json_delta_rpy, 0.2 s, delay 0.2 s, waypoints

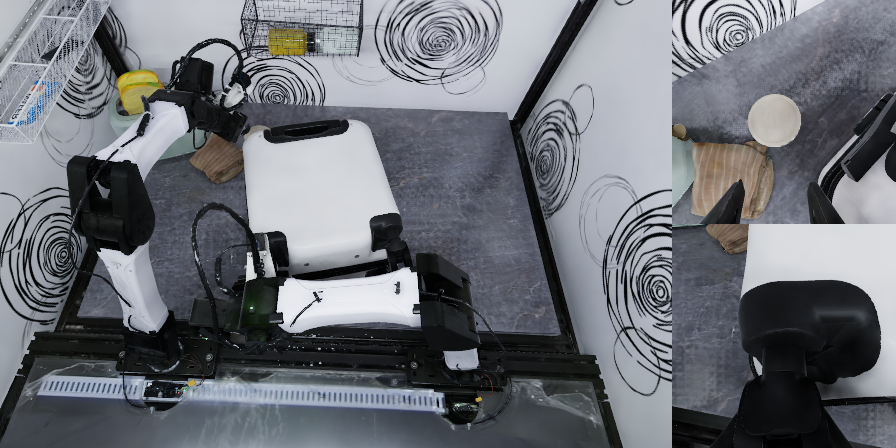R 122 88 181, 73 12 -67, 18 -98 2, 43. L 515 205 185, 58 -28 -77, -52 -85 -8, 44. Camera -176 -43 894, 51 0 -86, 3 -100 2

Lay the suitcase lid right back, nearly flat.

{"right": {"position": {"x": 3.6, "y": -8.9, "z": 29.4}, "rotation": {"roll": 5.3, "pitch": -0.3, "yaw": 0.1}, "grip": 0.39}, "left": {"position": {"x": 13.7, "y": 30.7, "z": 24.9}, "rotation": {"roll": 0.8, "pitch": -4.3, "yaw": 6.0}}}
